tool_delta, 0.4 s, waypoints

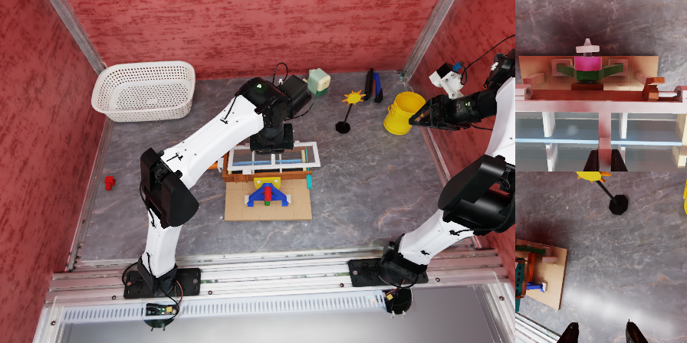R 389 579 462, -46 82 35, 89 43 16, 32. L 25 643 424, 6 98 20, 100 -6 0, 8. Camera 831, -2 87 49, 100 2 0

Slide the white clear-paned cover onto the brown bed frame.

R500500500501499499501 L498480497502499499492
